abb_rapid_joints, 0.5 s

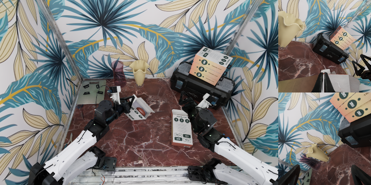R joints 37 54 30 24 27 47, 319 -159 285, 98 18 -5, 8 -66 -75, 89. L joints -27 45 32 8 9 -36, 284 136 285, 81 -57 -11, -40 -69 60, 2. Camera -135 55 883, 61 6 -79, 10 -100 0
T_ROB_R: MoveAbsJ [37.1,54.5,30.5,24.5,27.0,47.2], vmax, fine, tool0;
T_ROB_R: g_MoveTo 88.8;
T_ROB_L: MoveAbsJ [-26.6,45.2,31.7,8.4,9.0,-36.0], vmax, fine, tool0;
T_ROB_L: g_MoveTo 1.8;

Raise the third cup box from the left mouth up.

T_ROB_R: MoveAbsJ [40.3,46.9,25.1,18.4,0.4,16.5], vmax, fine, tool0;
T_ROB_R: g_MoveTo 89.8;
T_ROB_L: MoveAbsJ [-25.2,42.0,21.0,19.5,6.6,-35.9], vmax, fine, tool0;
T_ROB_L: g_MoveTo 0.0;
